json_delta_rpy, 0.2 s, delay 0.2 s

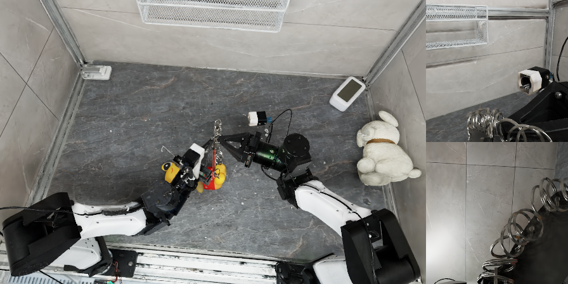R 303 -21 254, 27 96 3, 5 1 -100, 1. L 284 15 258, 88 -46 15, -45 -89 -8, 4. Camera -47 -12 924, 46 2 -89, 8 -100 1

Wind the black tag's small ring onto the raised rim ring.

{"right": {"position": {"x": -0.1, "y": 0.4, "z": -0.4}, "rotation": {"roll": -0.2, "pitch": -0.1, "yaw": 0.7}, "grip": 0.00}, "left": {"position": {"x": 0.2, "y": 1.1, "z": 0.4}, "rotation": {"roll": -0.1, "pitch": 0.1, "yaw": 0.7}, "grip": 0.15}}
